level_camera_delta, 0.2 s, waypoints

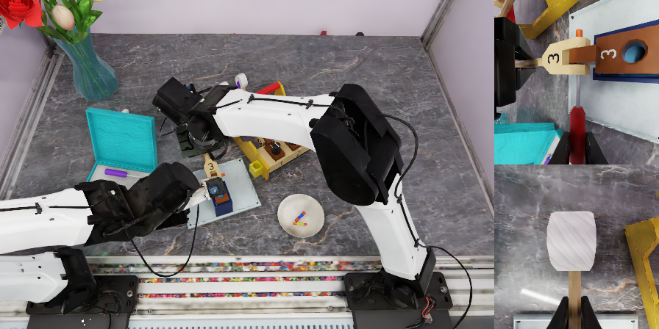R -96 650 443, -15 90 41, 94 0 34, 9. L -133 637 315, 15 75 64, 27 59 -76, 13. Camera 709, 1 86 51, 100 -1 0

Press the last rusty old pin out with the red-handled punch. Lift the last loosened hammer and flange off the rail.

R500500500500500500491 L505495502501501497487
